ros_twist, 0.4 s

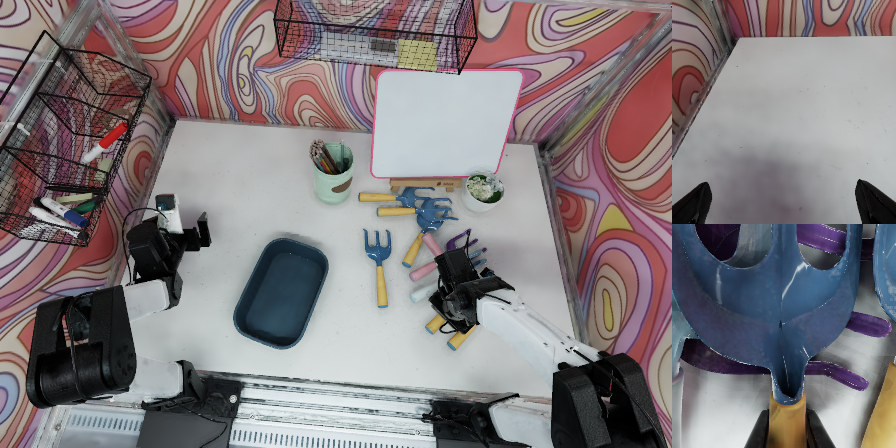R 228 -249 15, 11 -11 -99, -69 -72 0, 21. L 382 401 85, 89 13 -43, 12 -99 -6, 92. Camera 35 18 857, 42 2 -90, 9 -100 2

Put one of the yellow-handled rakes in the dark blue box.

right_twist: {linear: {x: -0.015, y: 0.007, z: 0.025}, angular: {x: -0.03, y: 0.05, z: -0.04}}
right_gripper: {position: 0.000}
left_twist: {linear: {x: 0.000, y: 0.000, z: 0.000}, angular: {x: 0.00, y: 0.00, z: 0.00}}
left_gripper: {position: 0.092}
